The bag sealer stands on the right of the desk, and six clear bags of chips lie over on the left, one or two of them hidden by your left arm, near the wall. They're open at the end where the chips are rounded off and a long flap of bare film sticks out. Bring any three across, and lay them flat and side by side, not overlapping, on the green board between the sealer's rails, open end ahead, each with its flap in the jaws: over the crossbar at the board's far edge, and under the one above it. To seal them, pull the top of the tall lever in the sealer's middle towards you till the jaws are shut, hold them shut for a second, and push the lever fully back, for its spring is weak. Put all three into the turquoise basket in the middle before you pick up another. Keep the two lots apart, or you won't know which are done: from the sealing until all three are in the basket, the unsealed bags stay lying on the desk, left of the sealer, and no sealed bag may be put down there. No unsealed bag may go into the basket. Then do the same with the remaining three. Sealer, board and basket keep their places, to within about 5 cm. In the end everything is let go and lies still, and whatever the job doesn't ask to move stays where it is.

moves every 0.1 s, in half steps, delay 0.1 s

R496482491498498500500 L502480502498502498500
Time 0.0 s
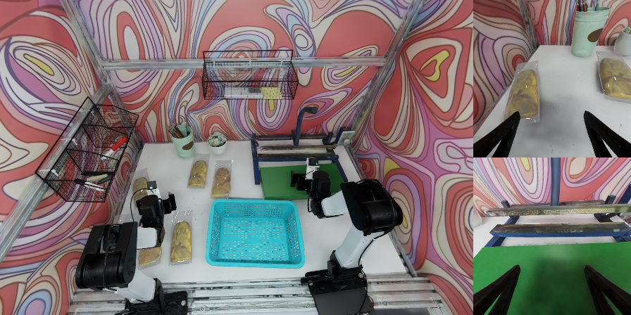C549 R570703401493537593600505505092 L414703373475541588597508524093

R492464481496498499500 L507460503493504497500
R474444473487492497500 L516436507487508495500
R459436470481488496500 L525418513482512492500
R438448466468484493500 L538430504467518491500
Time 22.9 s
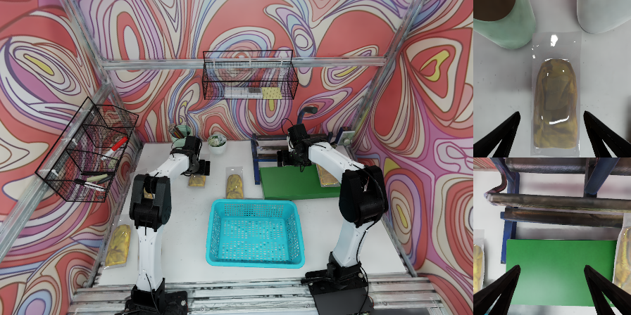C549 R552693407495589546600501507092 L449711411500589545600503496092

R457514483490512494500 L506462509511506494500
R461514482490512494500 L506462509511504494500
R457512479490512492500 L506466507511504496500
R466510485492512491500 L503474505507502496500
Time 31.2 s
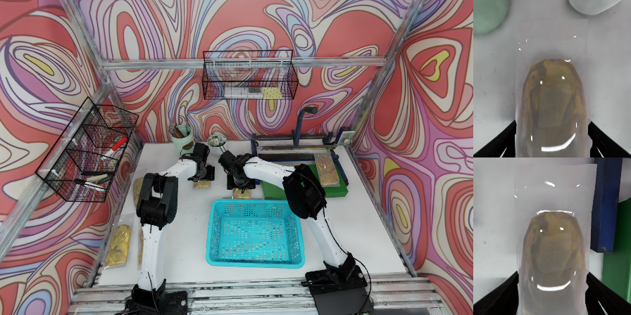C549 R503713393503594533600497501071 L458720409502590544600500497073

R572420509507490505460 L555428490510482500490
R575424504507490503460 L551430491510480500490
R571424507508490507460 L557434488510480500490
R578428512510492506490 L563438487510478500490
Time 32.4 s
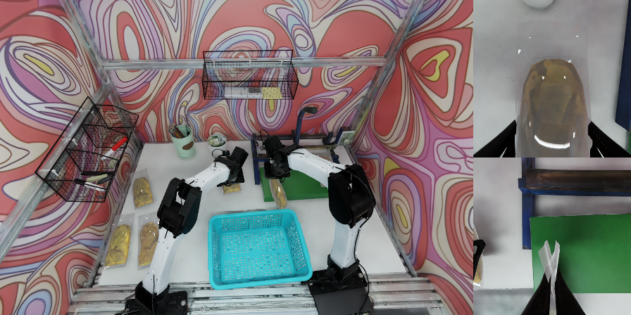C549 R537700395497593536600502503004 L489714399493588547598498518073

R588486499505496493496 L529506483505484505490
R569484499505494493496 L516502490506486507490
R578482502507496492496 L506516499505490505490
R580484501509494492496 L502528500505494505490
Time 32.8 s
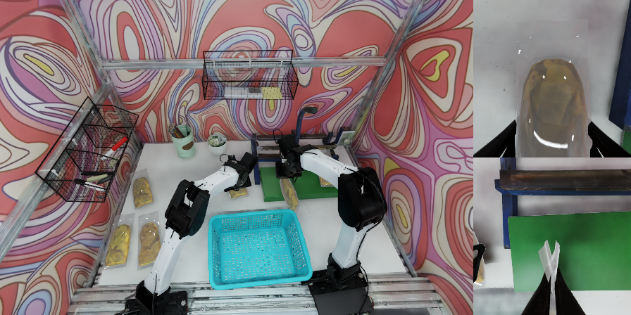C549 R549700395497593536600502502004 L494718396490588546597499524073

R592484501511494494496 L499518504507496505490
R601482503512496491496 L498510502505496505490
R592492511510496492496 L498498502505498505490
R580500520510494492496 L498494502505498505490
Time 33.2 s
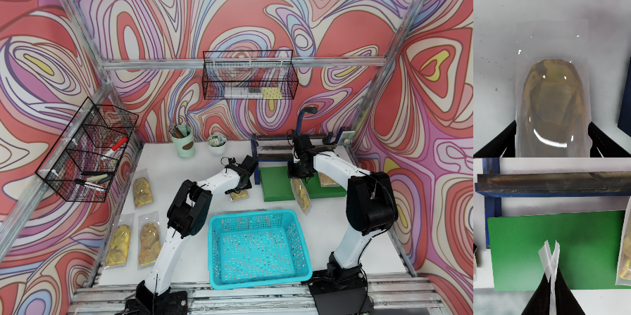C549 R561700395497592538600503501004 L494721396489588547597499525073

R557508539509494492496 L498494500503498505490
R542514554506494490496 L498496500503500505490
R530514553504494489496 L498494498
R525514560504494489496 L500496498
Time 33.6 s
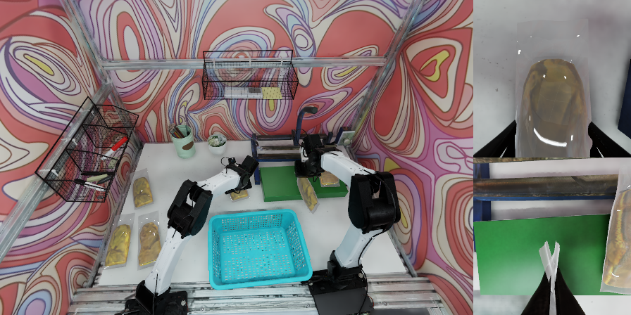C549 R567701398495592538600504502004 L494721396488587547597499526073

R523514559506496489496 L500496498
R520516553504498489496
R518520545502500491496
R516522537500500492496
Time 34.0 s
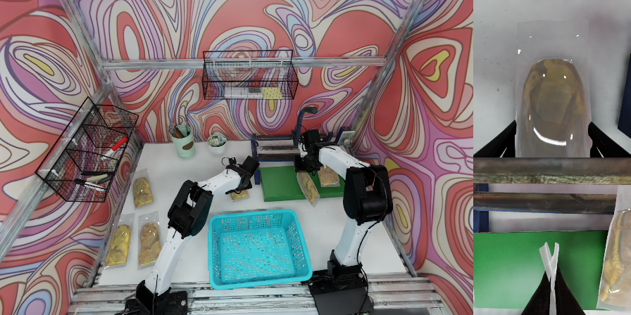C549 R568701405496592539600503504004 L494721396487587548597500526073

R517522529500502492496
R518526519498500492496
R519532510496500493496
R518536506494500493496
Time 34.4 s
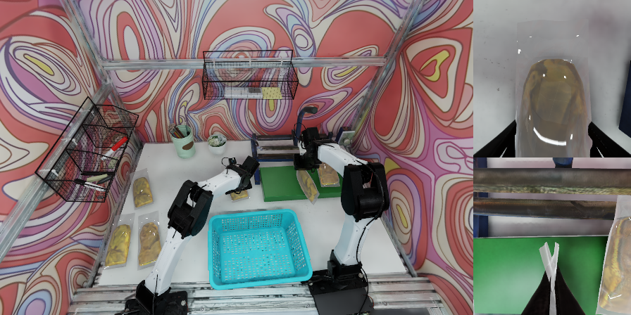C549 R568701407496592539600503504004 L494721396487587548597500526073

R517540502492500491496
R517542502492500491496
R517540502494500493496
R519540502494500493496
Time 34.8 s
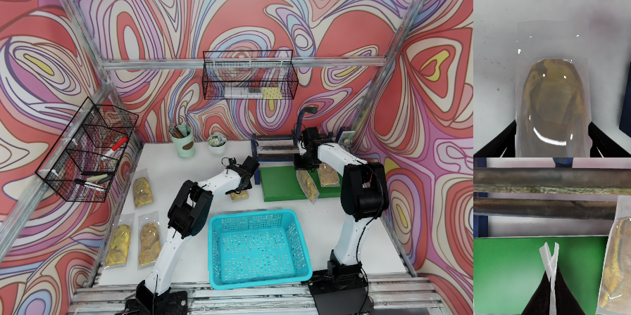C549 R568701407496592538600503504004 L494721396487587548597500526073

R519540502494500493496
R518540500494500493496
R518540500494500493496
R519540502494500493496
R518540500494500493496
R518540500494500493496
R518540500494500493496
R513526501494500491496 L500498500500500500521
R508510500494502491496 L500496500500500500521
R505500503494502483496 L502474498500500500519
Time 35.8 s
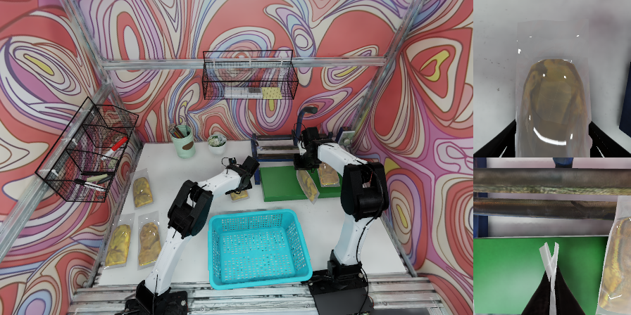C549 R568701407496592538600503504004 L494721396487587548597500526083

R501488506495504475496 L501452496
R506488511496506464496 L504422489
R507488515499508459496 L509394486
R511488514502508463496 L511394485505502495500
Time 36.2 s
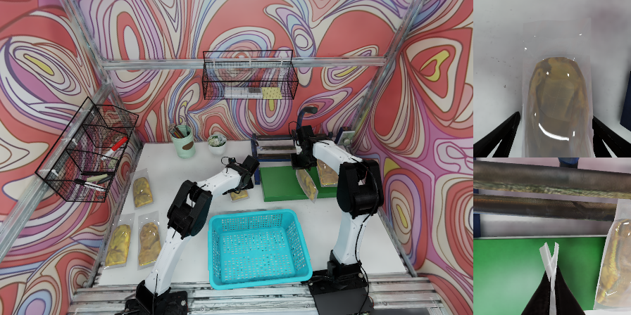C549 R566702408505594535600493504004 L493718395486588546597503525092

R514488515504508462496 L512398471501504496500
R516486519506510462496 L511412455498506498500
R517488521506510462496 L511424448494506499500
R517488521506510460496 L517430437493508497500
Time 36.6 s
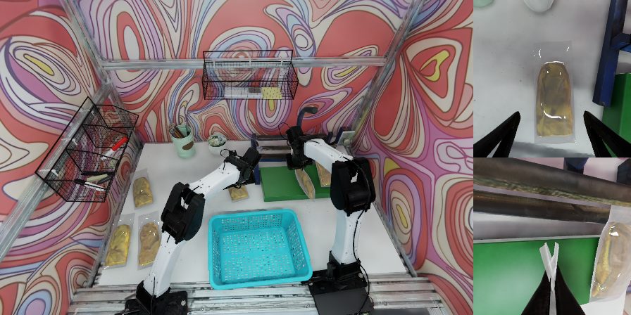C549 R565702409521592534597477504004 L495703391488587548597501523092

R518490519506510460496 L519432428491510496500
R518492517506510460496 L520434424490512494500
R517492515506510460496 L522448413489512494500
R517494515506510460496 L523464407487512497500
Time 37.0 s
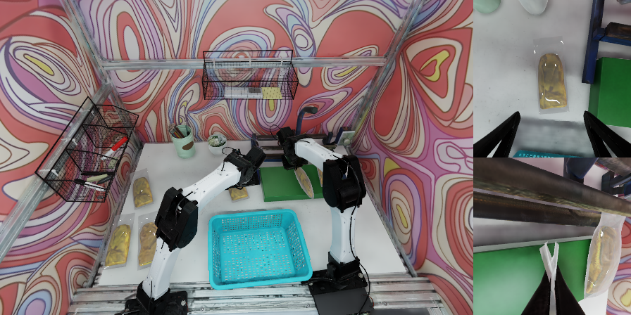C549 R565703411537587534592460503004 L498692382492588547599501516092

R517494515504510460496 L524474405485512497500
R517496513503508458496 L526484402485510497500
R515496513503508458496 L524486403485510497500
R515496511504508462496 L522488411487508499500
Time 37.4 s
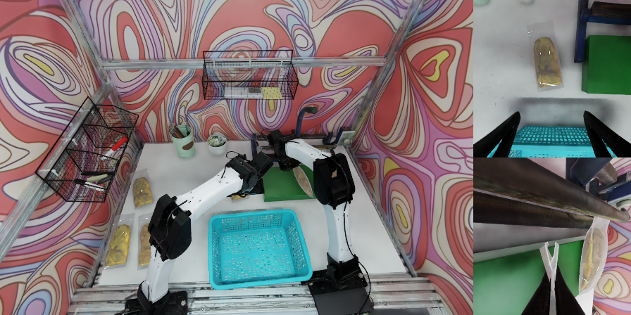C549 R565704413553578533583444502004 L503687368496590543600501508092

R514494509504508472497 L522494413487506497500
R513492505505506485496 L524502411489506496500
R513490503504506491497 L517508425489504498500
R511490504505506495496 L520508424491504498500
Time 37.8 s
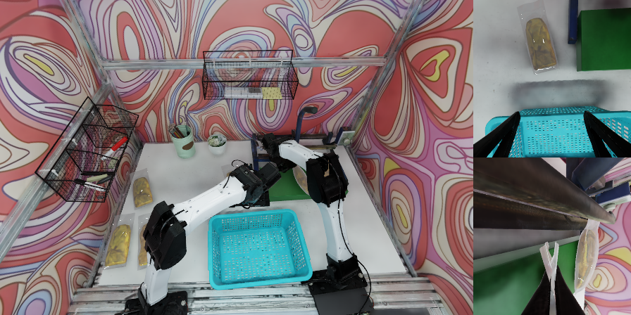C549 R565705413562571533575434501004 L507686355498592540600501502092

R511490504505504495496 L524508423491504496500
R509490504505504495497 L518508433493504497500
R509490504503504497497 L520518432493504495500
R507492505 L519530435493502495500
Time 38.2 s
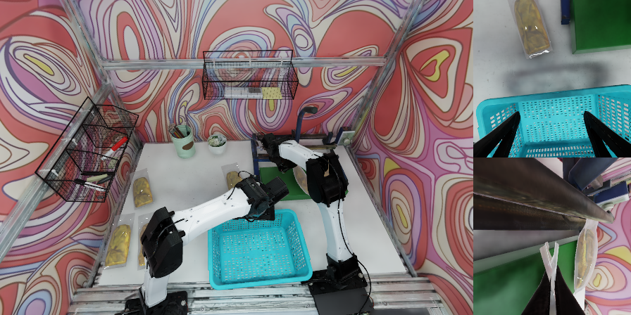C549 R566705414563570533575433499004 L510688344499593537600502496092

R505492503 L517556447493500495500
R505492503 L519566465497500495500
R502494502 L517564484498498492500
R502494502 L518556496500496490500
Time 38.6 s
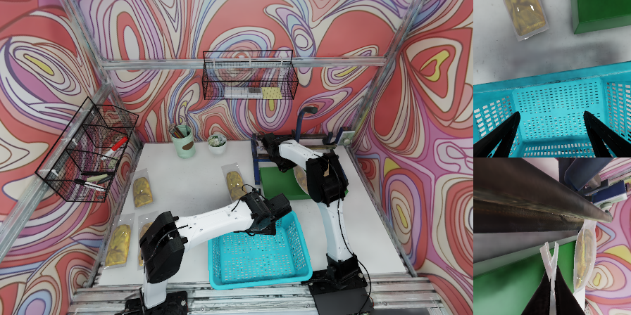C549 R566704414564570533574433498004 L510697336498594534600504493092

R500494500 L520546500500496490500
R500496500 L518542500500496490500
R500496500 L516540501498496492500
L514538499497498495500
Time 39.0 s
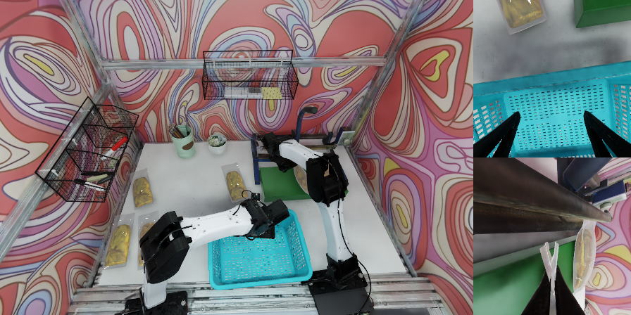C549 R566704414564570533574433498004 L511703336500594535600502494092

L514536497
L510536498
L507540496
L505542495
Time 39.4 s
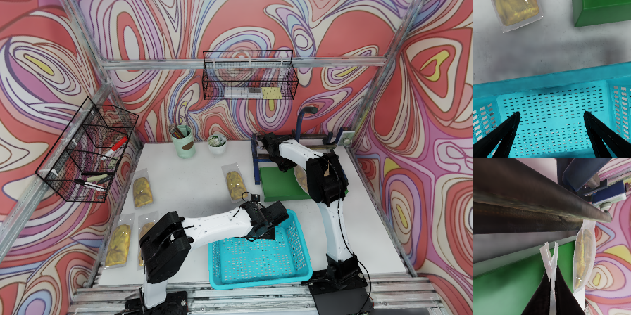C549 R566704414564570533574433498004 L512705336503593536600499494092

L505542495
L503538495495498503500
L505532495495498503500
L503528495494498501500
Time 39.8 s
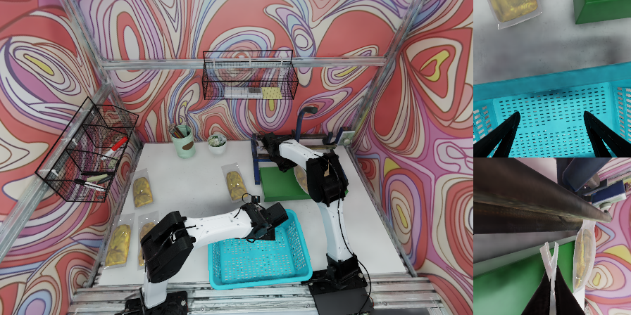C549 R566704414564570533574433498004 L512707336503593536600499494092

L503524495
L503524495
L503524493495498503500
L501522494
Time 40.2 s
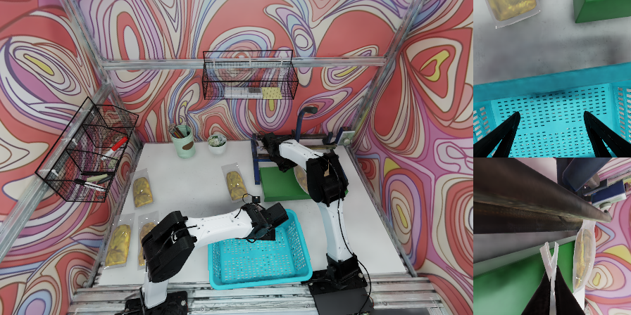C549 R566704414564569533574433498004 L513708336503593536600499494092

L501514496
L502504498
hold
hold
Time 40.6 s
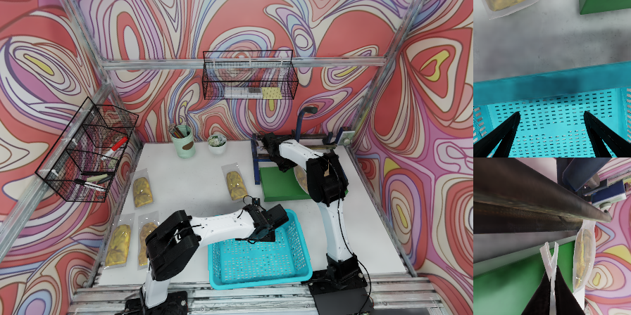C549 R566704414564569533574433498004 L512711336501594534600500495092

R498498500500500500540 L502498510
R498498500500500500540 L503498522
R498496498500500500540 L503498534
R495496497500498500540 L505494544
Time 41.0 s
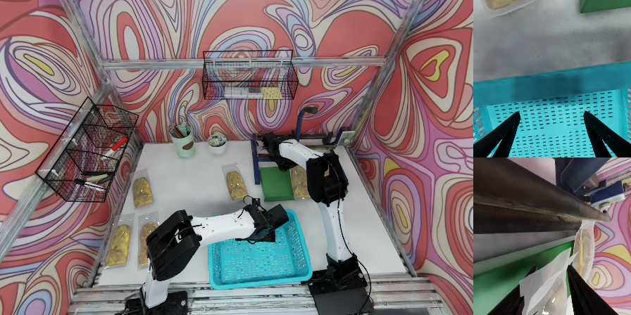C549 R567704414564569533574433498046 L513712336501594534600501495092

R491490496500498500540 L503492551
R487484495502500500523 L500490547
R477476491500500502507 L501492541
R470468486 L502492538
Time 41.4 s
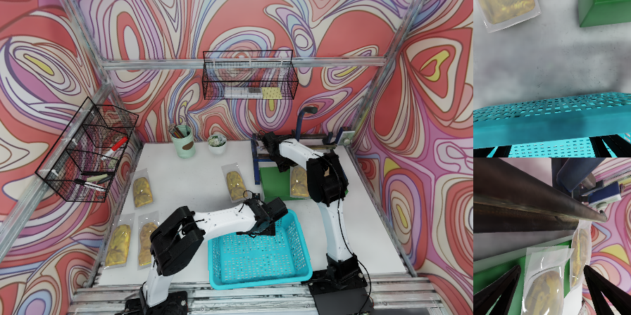C549 R567702414565568532573431498091 L513712342501594534600500496092

R461460480503500514500 L500494539
R460458474503500522500 L499494541
R466458464501500535500 L496494540
R469454460504500546500 L496494540
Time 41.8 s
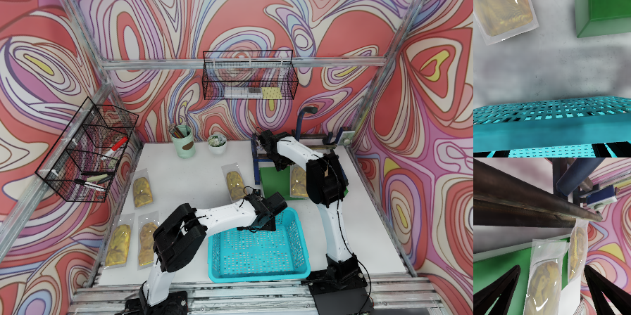C549 R563697412563570533575433499091 L514712346502594534600499496092

R481468449504498556500 L496492540
R491492441500496559500 L494492540
R498514443499494562500 L494494530
R500522453501490563500 L494494520
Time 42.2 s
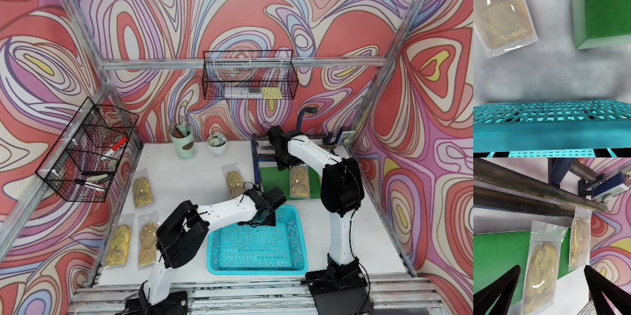C549 R563691403547581534587450499092 L515711350502594534600499496092

R487520476502490549500 L494496511
R480514482504488546500 L494494511
R475510487506488546500 L494494511
R480514476503488544500 L494494511
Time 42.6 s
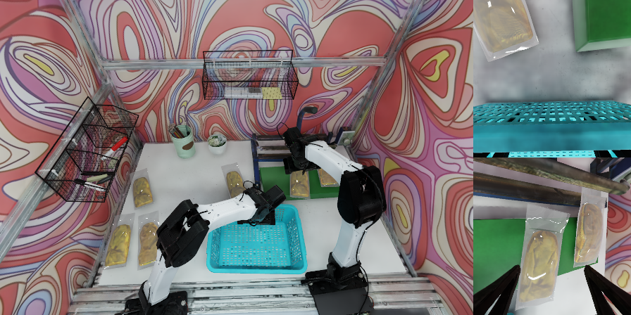C549 R567692396530589534595469499092 L514711351502594534600499495092

R483506485503490534500 L496496511
R480502492505490532500 L496498509
R478506492504490530500 L497500505
R483510485502490528500
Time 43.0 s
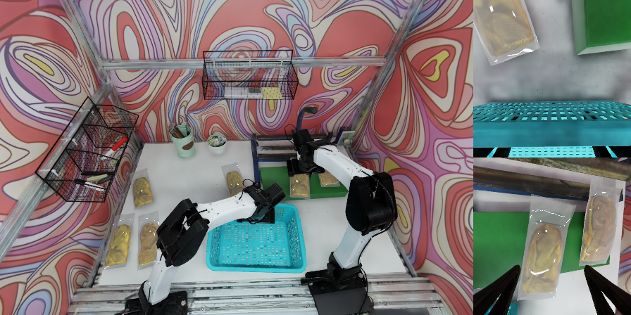C549 R567693393517592534598481501092 L514711352502594534600500494092

R486504485504492528500
R483502487504490528500
R483502487504490528500
R482502494505492523500
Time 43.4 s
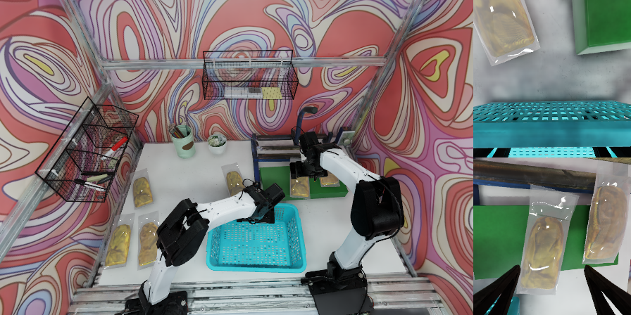C549 R569694390509594534599490502092 L514711352502594534600500494092

R479502496504492520500
R478502501505492515500
R478502503505494513500
R482502502504494511500
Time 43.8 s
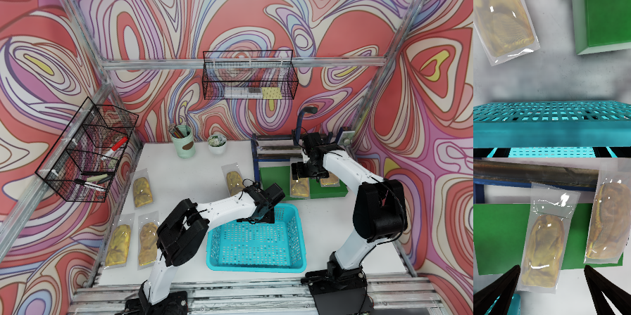C549 R569694389505594534600493503092 L514711352502594534600500494092

R482500502504496511500
R486500501504496509500
R490498502504498507500
R494500501
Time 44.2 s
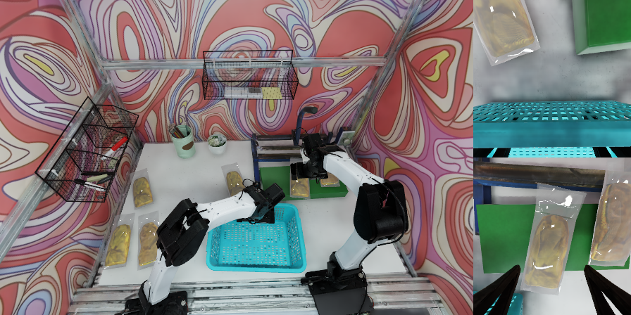C549 R567694389500593536600498505092 L514711353502594534600500494092

hold
hold
hold
hold
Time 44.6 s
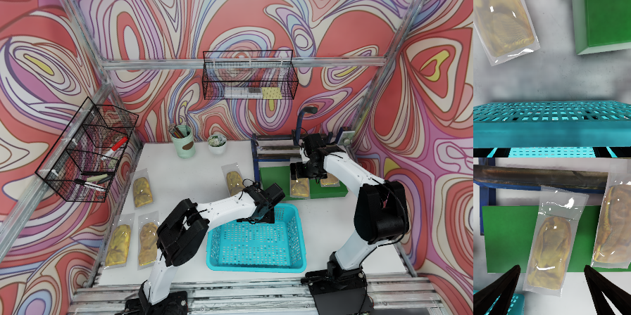C549 R566694390499593536600499505092 L514711352502594534600500494092

R500504502498508498500 L500480490
R498508502498518498500 L500462480
R495518505498526498500 L498434474
R493526508498532498500 L498406472
R494530510498530498500 L502398473503500495500
R498542509497526497500 L502388473505500495500
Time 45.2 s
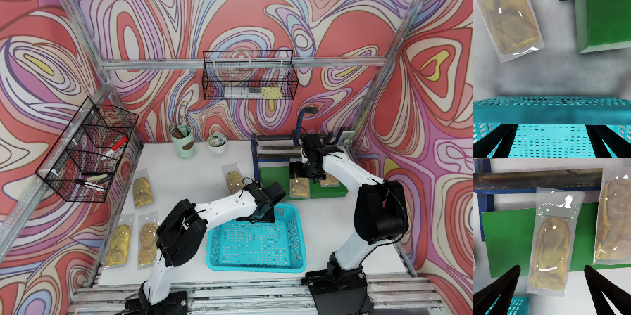C549 R566694390501593537600501496092 L513706351500595532600502495092

R502548508497520497500 L497394476
R501550506497516497500 L493406477
R499548506497514497500 L491418475
R500536508497510497500 L491438475
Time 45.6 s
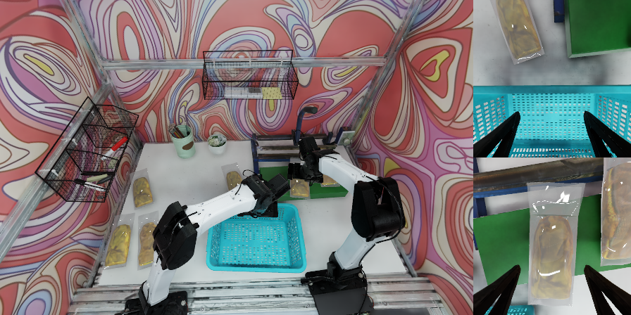C549 R565699390503593536599501487092 L514694350501594534600501495092

R500536508497508495500 L493454477
R501540506497506495500 L494464481
R501544504497504495500 L499466484
R500544502497504495500 L501466485503502495500
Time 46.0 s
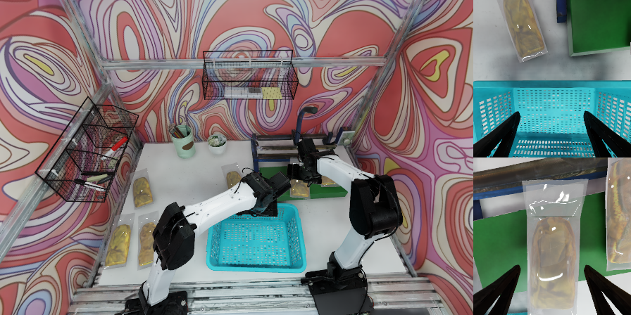C549 R565703391504593537599502485092 L513691349499595532600503495092

R501538504497504495500 L502468489505502493500
R501536506497504495500 L503476493503500495500
R501536504497504495500 L502490498
R500538502497504495500 L500506500
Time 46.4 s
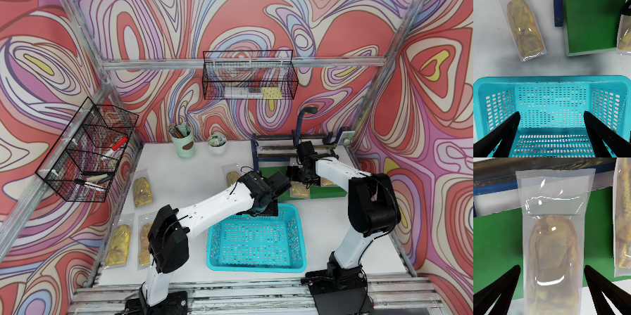C549 R565705392504593537599502485092 L513686348502594535600500495092

R502532500495504495500 L500512500
R502526500497502495500 L500512500
R502520500497502495500 L500512500
R502520500497502495500 L500512500
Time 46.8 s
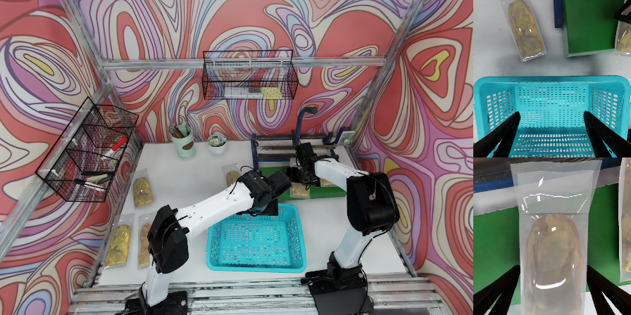C549 R565707392504593537599502485092 L513685348502594535600499495092

R502518500495504495500 L500512500
R502518500495504495500 L500510500
R502516498495502495500 L500510500
R500508500 L500510500
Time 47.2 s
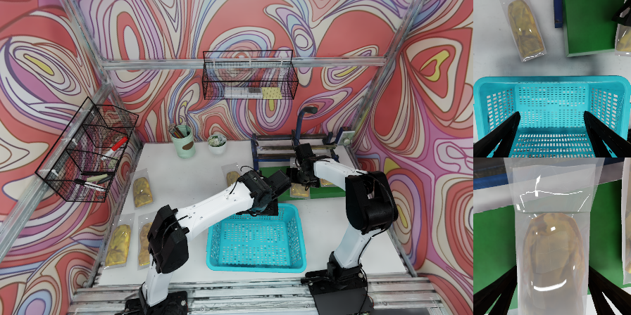C549 R565709392505593536599500484092 L513685348502594535600499495092

L500510500
L500506500
hold
hold
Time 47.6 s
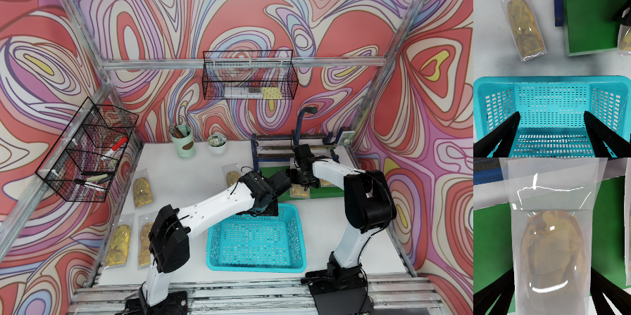C549 R566710392507593535599499484092 L513686348502594534600500495092

hold
hold
hold
hold
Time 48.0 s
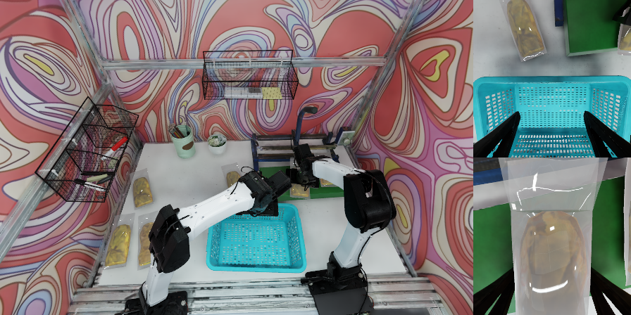C549 R566710392507594535599499484092 L513686348502594534600500495092

R500498500500500500460
R500498500500500500460
R500498500502500500460
R498498500502500502460
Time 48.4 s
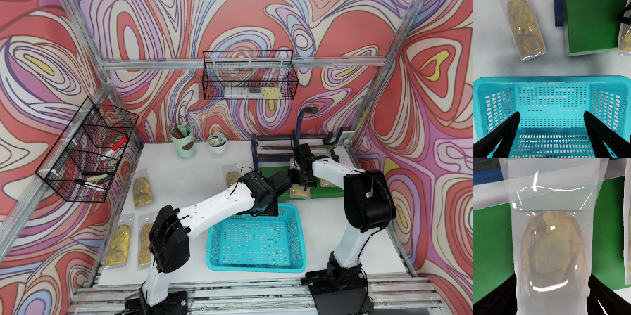C549 R566710392507594534599499484072 L513686348502594534600500495092

R498498500502500500460
R500500500502500500460
hold
hold
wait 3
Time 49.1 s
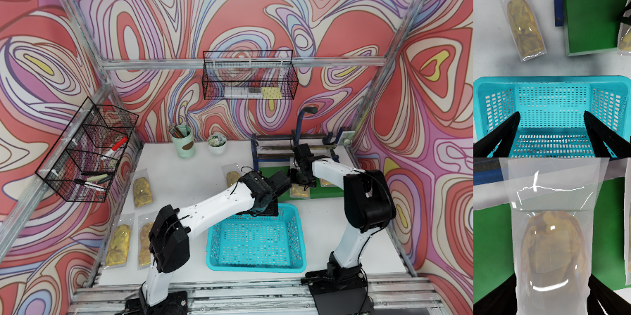C549 R565710392507593535599499484072 L513686348502594534600500495092

hold
R502474498
R502450498
R509432502502492500490
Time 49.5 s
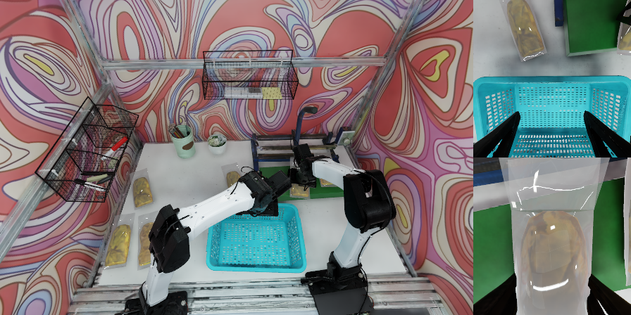C549 R565710392507594535599498484072 L513686348502594534600500495092

R515416513508484500490
R523436530513472501490
R531466538513464501490
R522496555508466500490
